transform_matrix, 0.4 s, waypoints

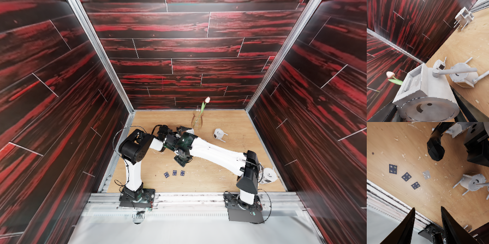R 177 34 159, 13 0 -99, 77 -64 10, 49. L 359 7 149, 21 -98 -1, -57 -12 -81, 72. Camera -58 26 795, 63 4 -78, 5 -100 -1
right matrix: 0.631 0.765 0.126 0.177 0.772 -0.636 -0.005 0.034 0.076 0.100 -0.992 0.159; gripper: 0.049
left matrix: -0.796 -0.567 0.213 0.359 -0.177 -0.118 -0.977 0.007 0.580 -0.815 -0.006 0.149; gripper: 0.072

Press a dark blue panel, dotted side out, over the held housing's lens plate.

right matrix: 0.218 0.976 0.011 0.142 0.976 -0.218 -0.002 0.043 0.000 0.011 -1.000 0.051
left matrix: -0.798 -0.565 0.213 0.359 -0.176 -0.120 -0.977 0.007 0.577 -0.817 -0.004 0.150; gripper: 0.031
